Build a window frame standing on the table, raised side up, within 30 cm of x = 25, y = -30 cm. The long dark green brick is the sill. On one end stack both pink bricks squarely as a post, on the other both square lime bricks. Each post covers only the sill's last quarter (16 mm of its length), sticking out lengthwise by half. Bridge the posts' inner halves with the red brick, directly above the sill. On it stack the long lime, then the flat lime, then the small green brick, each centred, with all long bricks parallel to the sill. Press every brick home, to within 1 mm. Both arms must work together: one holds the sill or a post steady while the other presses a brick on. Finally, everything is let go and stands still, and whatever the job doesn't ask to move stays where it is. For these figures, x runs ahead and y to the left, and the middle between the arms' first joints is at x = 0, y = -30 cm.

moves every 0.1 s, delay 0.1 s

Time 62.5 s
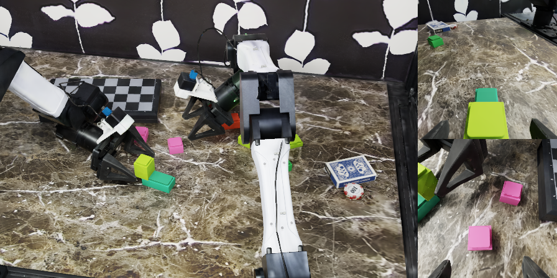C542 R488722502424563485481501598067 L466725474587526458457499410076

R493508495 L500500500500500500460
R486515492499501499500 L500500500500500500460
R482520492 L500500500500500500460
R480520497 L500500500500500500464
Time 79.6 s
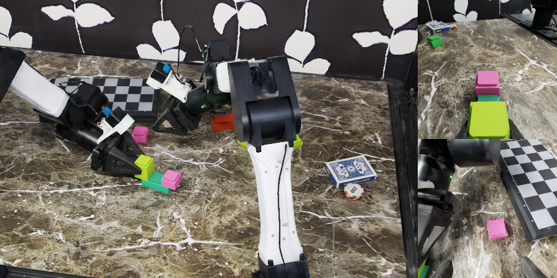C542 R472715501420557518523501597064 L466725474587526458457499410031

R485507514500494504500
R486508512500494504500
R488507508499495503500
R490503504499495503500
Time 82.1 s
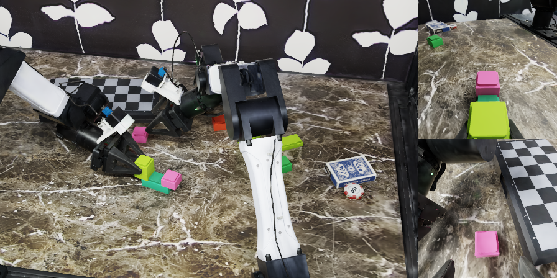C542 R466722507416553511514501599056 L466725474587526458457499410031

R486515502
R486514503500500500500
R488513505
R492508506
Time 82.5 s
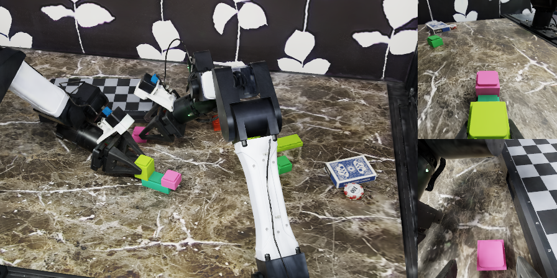C542 R462727507415553509511502599056 L466725474587526458457499410031

R494507506
R495507506
R496506505
R496508504
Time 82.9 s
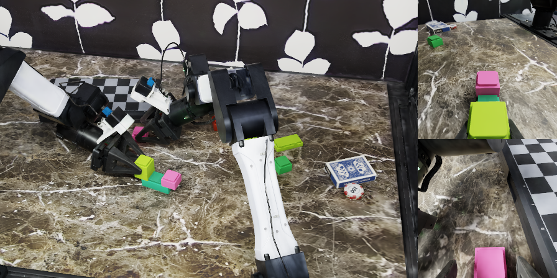C542 R460729508415552509511501599056 L466726474587526458457499410031

R496508504
R496510504
R496511504
R497512504
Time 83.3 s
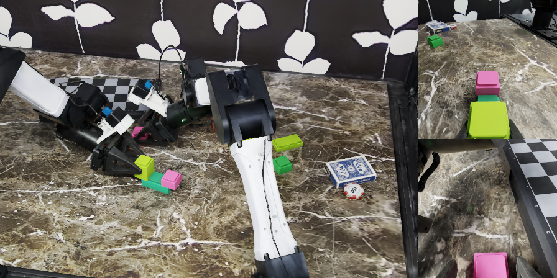C542 R458731508415552508511502599056 L466726474587526458457499410031

R499509504500502498500
R500506505500503498500
R501504505500503498500
R501503505500503498500
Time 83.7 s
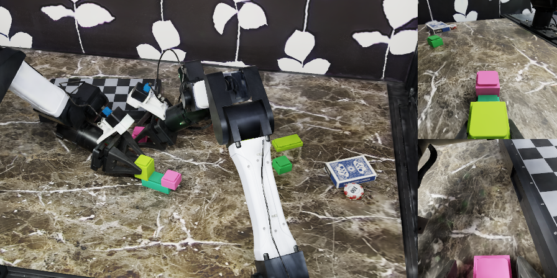C542 R458733508415552508511502599056 L466726474587526458457499410031

R501503504500503498500
R501503504500502498500
R501503503
R501503502
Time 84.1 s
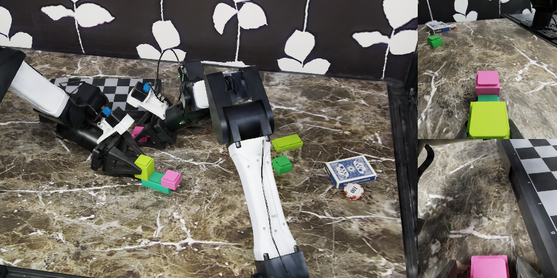C542 R458733509415552509512502599056 L466726474587526458457499410031

R501502501
hold
hold
hold
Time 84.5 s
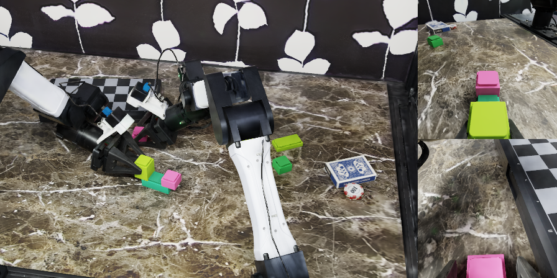C542 R458733509416553510513502599056 L466726474587526458457499410031

hold
R500500499500500500460
R500501499500500500460
R500500499500500500463
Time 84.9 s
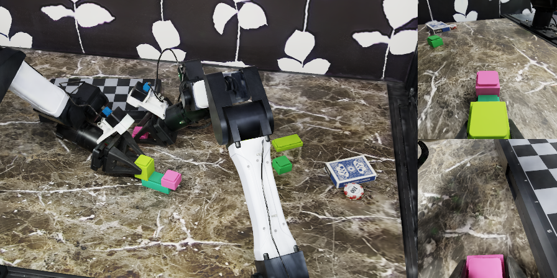C542 R458733509416553510513501599031 L466726474587526458457499410031

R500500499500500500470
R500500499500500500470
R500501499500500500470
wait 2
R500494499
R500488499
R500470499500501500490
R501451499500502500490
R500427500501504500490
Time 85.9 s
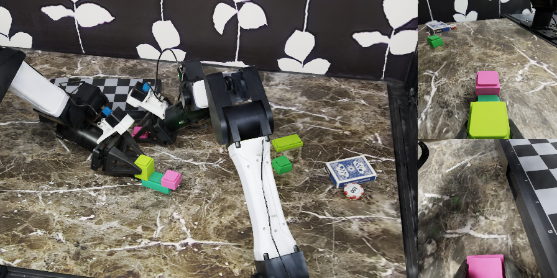C542 R458732508417554509513504599031 L466726474587526458457499410031

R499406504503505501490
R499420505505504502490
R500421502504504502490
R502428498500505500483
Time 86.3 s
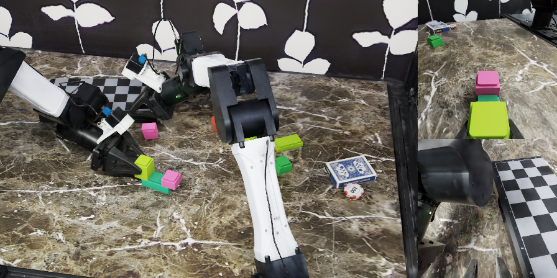C542 R457710510416552514517500599000 L466726474587526458457499410031

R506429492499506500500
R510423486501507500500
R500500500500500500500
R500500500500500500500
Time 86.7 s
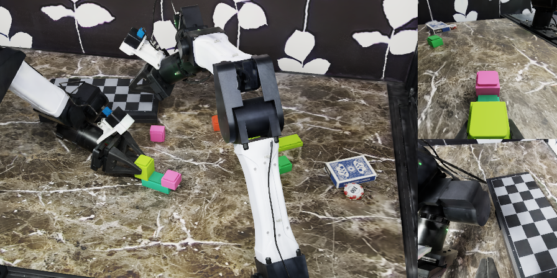C542 R458694508417553518522501598000 L466726474587526458457499410031

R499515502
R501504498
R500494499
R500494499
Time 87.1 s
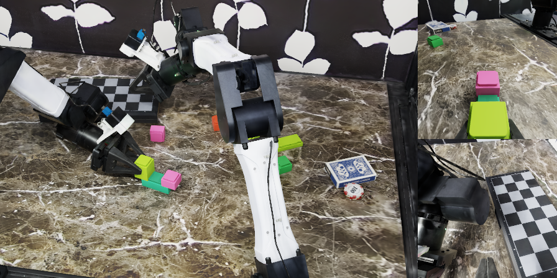C542 R458700509418554516522504598000 L466726474587526458457499410031

R499492503501503500540 L500500500500500500514
R498491508501506499540 L500500500500500500514
R495488519501513498540 L495498502500500500532
R493484528502519498521 L491490504500500497520
R495480530503524497513 L484477509502500495510
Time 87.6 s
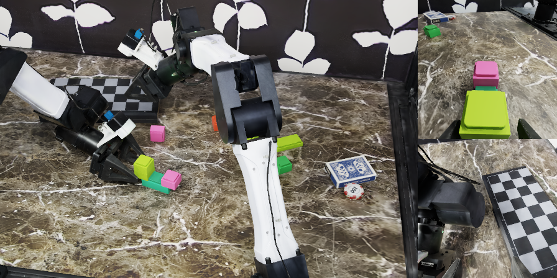C542 R456700511421557522530505595056 L464729474586530458458494409062

R499480528503527497500 L478467515503501494500
R509481514502528497500 L482452511504501493500
R517478501502528498500 L487442503504502493500
R518473497504522499500 L492448494502502493500
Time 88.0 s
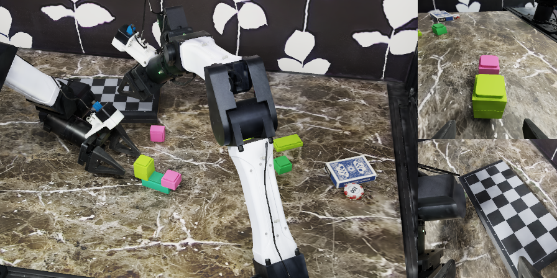C542 R456703513432564536552507585058 L457724477586531459459493409062

R518464498507521500500 L490452484503502493500
R518466497508521500500 L486459476505501492500
R518473492506520500500 L484466473504500492500
R517475492505520500500 L482472470504500492500
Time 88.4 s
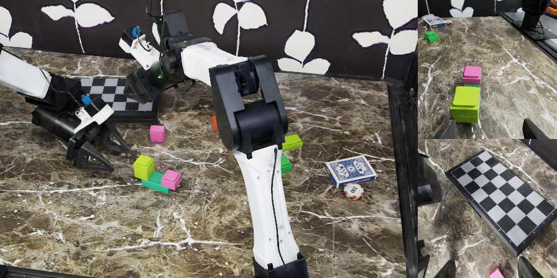C542 R461700508442566548566504575059 L453717469585531457457492410062

R516474493506520500500 L482477471505500492500
R518475493505520500500 L480480467505500492500
R514476496506516501500 L487480478505499492500
R515479497505518501500 L488484480506499492500
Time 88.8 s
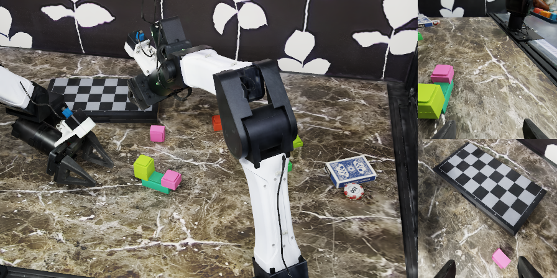C542 R465698503452568555577503563059 L446716458585530457457491410062

R516484496505520500500 L487490478506499492500
R514486496504519500500 L488493480506499492500
R512494500504522500500 L493496489507499492500
R510502504504525500500 L498499500508499492500
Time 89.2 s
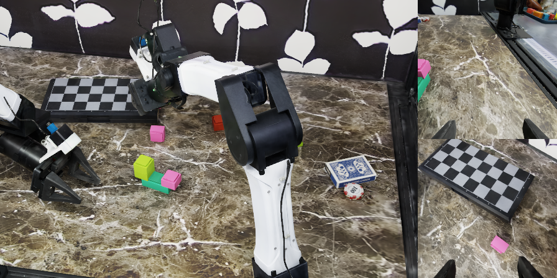C542 R467700500463570561586502551059 L441719449585530456457489410062

R510512506503528500500 L501497505508499492500
R509518507503530499500 L503493507507499492500
R510524510502531499500 L504491507506499493500
R511528510501530499500 L504490506505499493500
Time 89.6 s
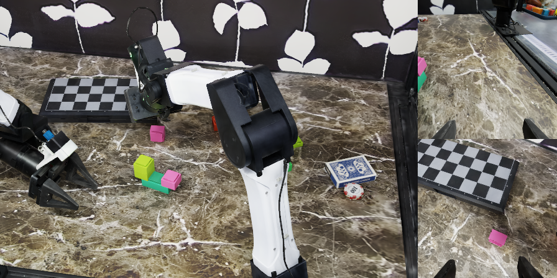C542 R467706499480571567596500529059 L440720449585530457457493410062

R512521509502525499500 L503490506504499493500
R511513510503522500500 L503490506504499493500
R509506510504519501500 L503490505503499494500
R507504510504517501500 L503490505502499495500
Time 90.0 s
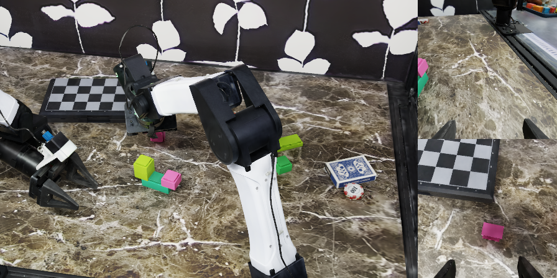C542 R468716499495574567600499510059 L440720449585529457456496410062

R506502509504515500500 L503491504501499496500
R505500508504513500500 L502492504501499497500
R505497508503510500500 L502494504
R505498507503509499500 L501496503
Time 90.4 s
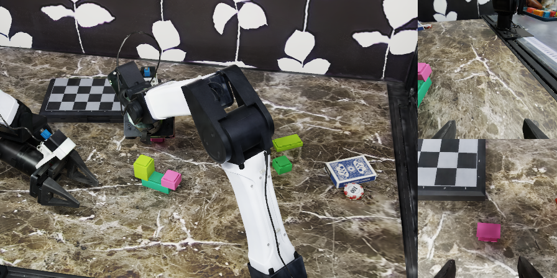C542 R469719500501574567600499499059 L441719450587527458457497410062

R505499507503509499500 L501497502
R504501506503510499500
R504500506502508499500
R504497506503507499500
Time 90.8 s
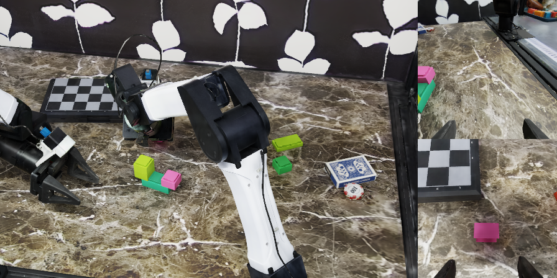C542 R469721500505575566600499493059 L441718450587526458457499410062

R505493507503505499500
R504492507504504499500
R503492507504503498500
R503492507504503498500
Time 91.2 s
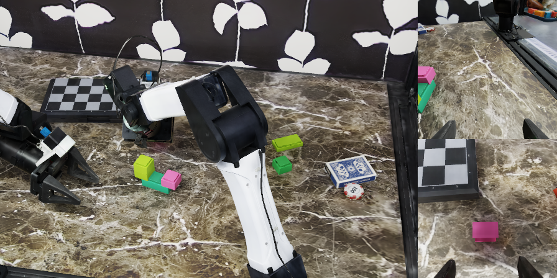C542 R469721500506574567600499491059 L441718450587526459457499410062

R503494506503503499500
R502497503
hold
hold
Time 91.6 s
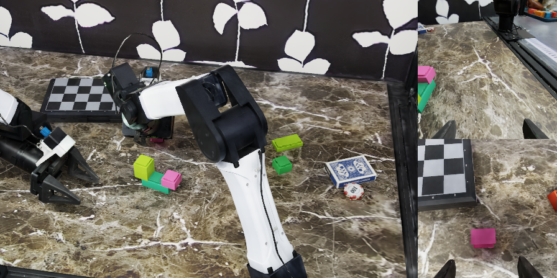C542 R470720501509572568599499489059 L441718450587526459457499410062

hold
hold
hold
R500507505
R500514511
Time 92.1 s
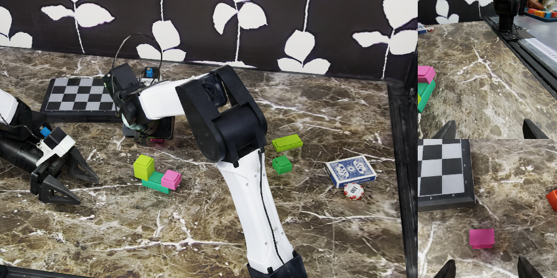C542 R470720501509572568599498488059 L441718450587526459457499410062

R501520515499499501500
R501520516
R501513515500498502500
R500508514501498503500
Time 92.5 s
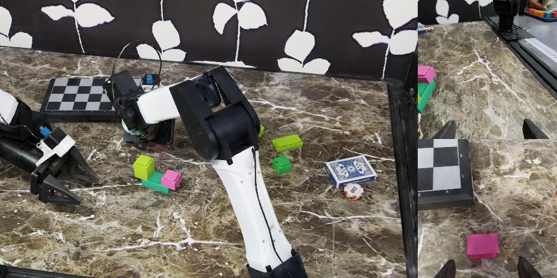C542 R471728504511574567599496488059 L441718450587526459457499410062

R497506513502497503500
R497507511501497503500
R498508510501497503500
R499507510500497502500
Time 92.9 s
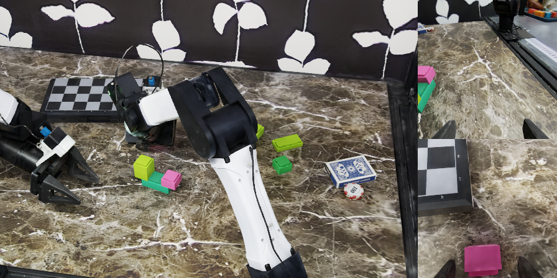C542 R470730507510573568599497488059 L441718450587526459457499410062

R498504508500497502500
R498505507500498502500
R498506506500498502500
R499505506500498502500
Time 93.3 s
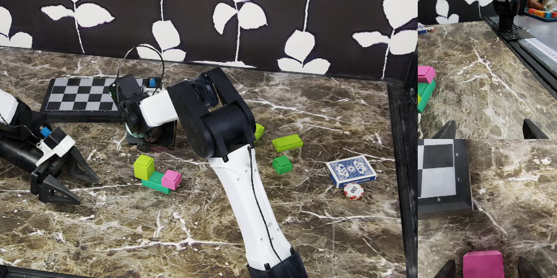C542 R470732508510573568599497488059 L441718450587526459457499410062

R499504505500498502500
R499501505500498502500
R499499505501498502500
R499500504500497502500
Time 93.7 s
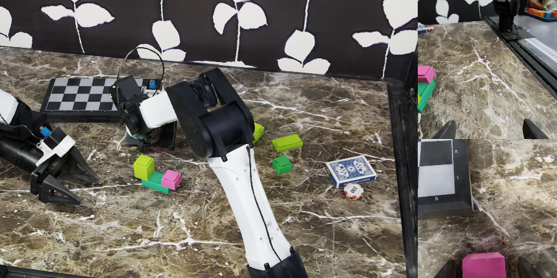C542 R470733508510573568599498488059 L441718450587527459457499410062

R499500504500497502500
R500501502
hold
hold
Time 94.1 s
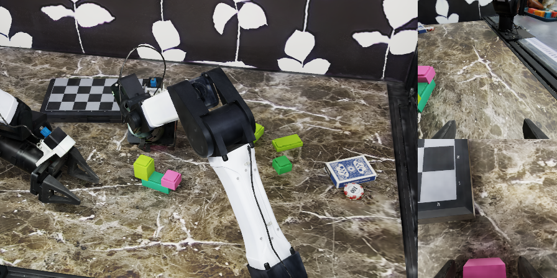C542 R470732510508573568599499490059 L441718450587527459457499410062

R500502498
R501502498
R501502498
R502502498
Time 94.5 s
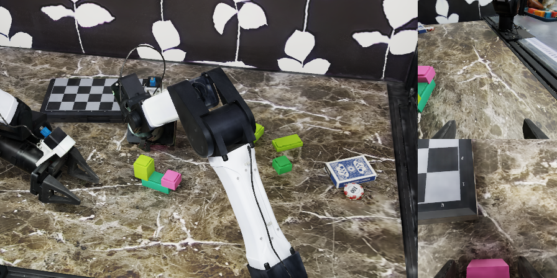C542 R470732510507573568600500491059 L441718450587527459457499410062

R502502498
hold
hold
R500498501
